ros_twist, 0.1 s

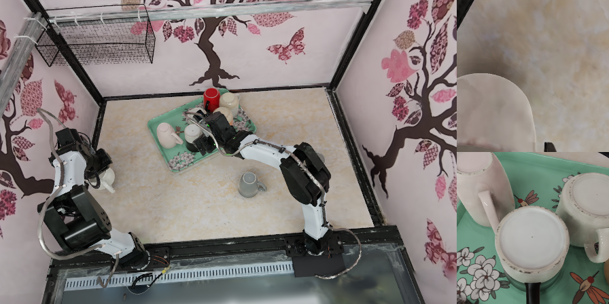R 415 60 133, 58 51 -64, 67 -75 0, 90. L 321 436 116, 34 3 -94, 51 -85 16, 9. Camera -130 -11 956, 49 -2 -87, -7 -100 -2

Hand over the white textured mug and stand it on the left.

right_twist: {linear: {x: -0.019, y: -0.007, z: 0.010}, angular: {x: 0.06, y: 0.06, z: -0.03}}
right_gripper: {position: 0.090}
left_twist: {linear: {x: -0.019, y: -0.006, z: -0.036}, angular: {x: -0.04, y: 0.09, z: -0.03}}
left_gripper: {position: 0.000}
